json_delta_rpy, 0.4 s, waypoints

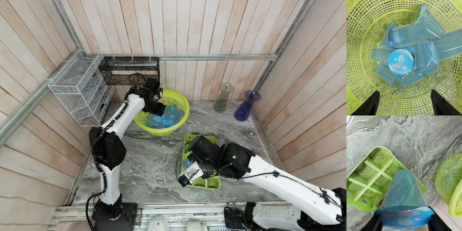R 177 -52 209, 32 28 -91, 66 63 42, 56. L 471 154 195, 40 -12 -91, -30 -95 0, 71. Camera -51 28 799, 63 4 -77, 6 -100 0

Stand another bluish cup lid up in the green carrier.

{"right": {"position": {"x": 16.9, "y": -35.0, "z": -22.9}, "rotation": {"roll": -19.4, "pitch": 8.0, "yaw": 17.8}, "grip": 0.17}}
